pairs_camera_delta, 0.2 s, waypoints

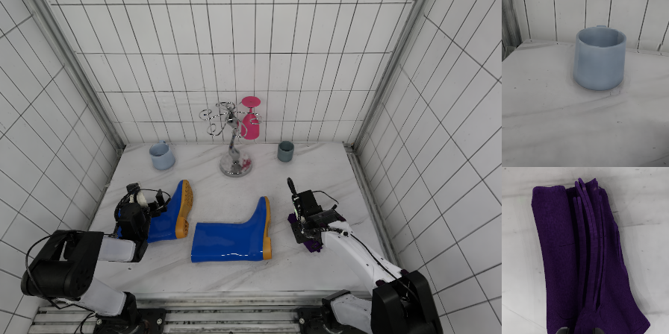R 188 217 852, 7 29 95, 95 -32 2, 11. L -383 104 913, -19 -58 79, 98 -19 10, 93. Camera 882, 0 -64 -77

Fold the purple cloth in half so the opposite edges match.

R: position x=+4 y=+15 z=+8 rotation rx=+1.5 ry=+11.3 rz=-5.0 grip=-11 | L: position x=+0 y=+0 z=+0
